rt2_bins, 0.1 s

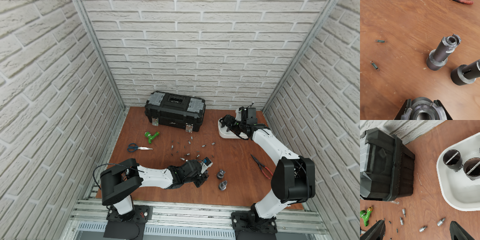R 463 -202 186, 64 37 -67, -13 -81 -57, 80. L 197 -77 73, 35 -69 -64, -83 -55 14, 24. Camera -93 37 870, 64 5 -77, 6 -100 -1

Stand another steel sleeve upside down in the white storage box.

0 120 136 129 144 130 125 36 141 133 144 108 144 150 255
